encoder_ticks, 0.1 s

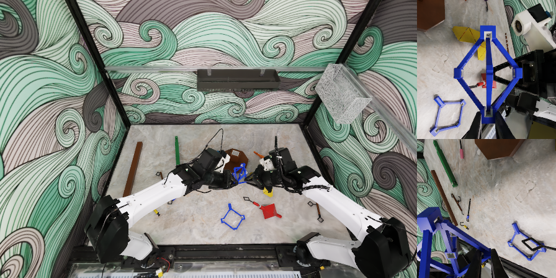R joints 25 71 51 -34 -28 60, 251 -98 162, 28 65 -71, -32 -63 -70, 11. L joints -46 82 62 -23 24 -44, 224 -33 194, 16 -76 -63, -30 -65 70, 18. Camera -135 75 876, 65 -1 -76, -1 -100 1
2334,2856,2630,1656,1724,2735,11,1521,2981,2750,1782,2323,1545,18

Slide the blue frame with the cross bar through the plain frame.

2341,2858,2641,1657,1731,2742,0,1517,2980,2750,1781,2322,1545,0
